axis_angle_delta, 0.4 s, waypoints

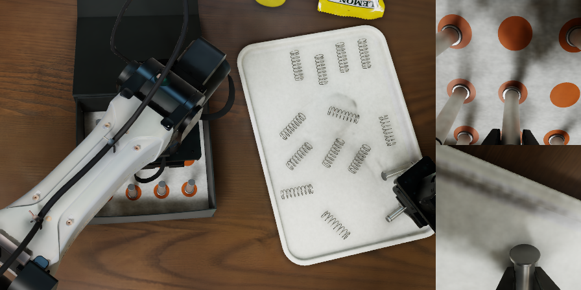R 281 -392 18, -2 0 -100, -81 -59 1, 10. L 344 1 80, 1 1 -100, 9 -100 -1, 12. Camera 158 1 872, 24 -10 -96, 0 -99 11

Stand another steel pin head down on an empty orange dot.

right position: 0.6 2.1 4.8; rotation: 0.91 0.17 -0.38 5.1; gripper: 0.0
left position: 0.0 0.0 0.5; rotation: -0.63 0.78 -0.01 0.4; gripper: 2.4
